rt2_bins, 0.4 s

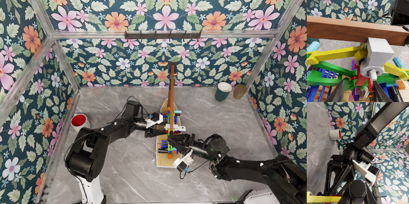R 245 -8 211, 36 93 5, -1 -5 100, 18. L 333 14 151, -5 -96 -26, -99 8 -11, 45. Camera -107 72 900, 63 -1 -78, -1 -100 0

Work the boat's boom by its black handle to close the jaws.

0 128 128 128 128 128 128 243 128 128 128 129 128 128 133
